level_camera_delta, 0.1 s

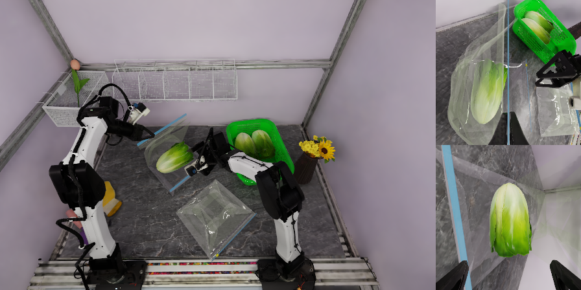R -113 762 543, -75 57 32, -39 -78 49, 91. L -287 653 591, 70 65 29, 65 -42 -64, 3. Camera 894, -1 77 63, 100 1 0

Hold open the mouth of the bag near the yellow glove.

R484524516495501498501 L491496498494502494497
